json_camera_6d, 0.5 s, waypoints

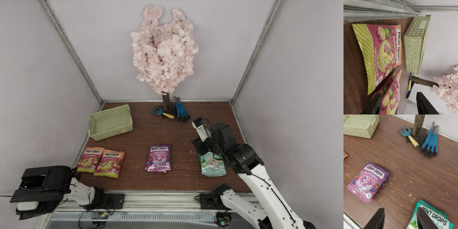R 116 115 654, -40 -5 92, 84 -42 34, 44. L -524 320 768, 7 -45 89, -4 -89 -45, 46. Camera 871, -2 -65 -76
{"right": {"position": [0.116, 0.115, 0.654], "rotation": [-0.363, -0.908, -0.211, 0.842, -0.417, 0.342], "gripper": 0.044}, "left": {"position": [-0.524, 0.320, 0.768], "rotation": [-0.997, 0.005, 0.081, -0.040, -0.895, -0.445], "gripper": 0.046}}

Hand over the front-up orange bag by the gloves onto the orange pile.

{"right": {"position": [0.116, 0.115, 0.654], "rotation": [-0.363, -0.908, -0.211, 0.842, -0.417, 0.342], "gripper": 0.044}, "left": {"position": [-0.531, 0.353, 0.812], "rotation": [-0.999, -0.029, 0.028, 0.015, -0.902, -0.431], "gripper": 0.046}}
